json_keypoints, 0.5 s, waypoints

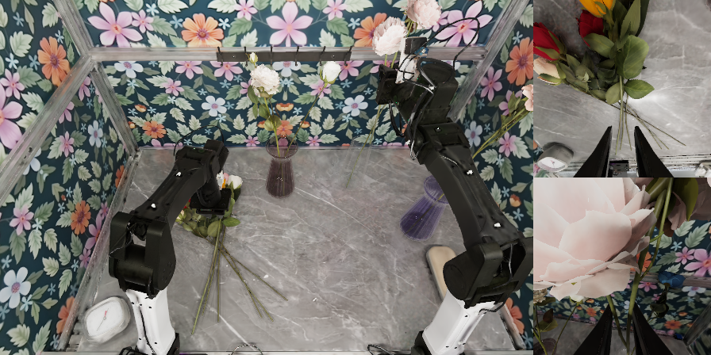R 557 -225 468, 99 14 0, 14 -99 2, 24. L 368 210 127, 5 -2 -100, -8 -100 2, 29. Camera -119 61 886, 63 0 -77, 0 -100 0
{"right": {"points": [438.0, -242.5, 467.7, 553.7, -203.7, 467.9, 559.9, -246.9, 468.6]}, "left": {"points": [361.3, 213.2, 246.5, 365.7, 185.8, 127.2, 369.4, 234.9, 126.3]}}

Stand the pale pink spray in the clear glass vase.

{"right": {"points": [447.5, -245.2, 472.7, 563.8, -211.3, 480.2, 568.5, -247.1, 481.2]}, "left": {"points": [360.0, 213.6, 245.4, 361.4, 187.4, 125.7, 365.1, 236.9, 125.2]}}
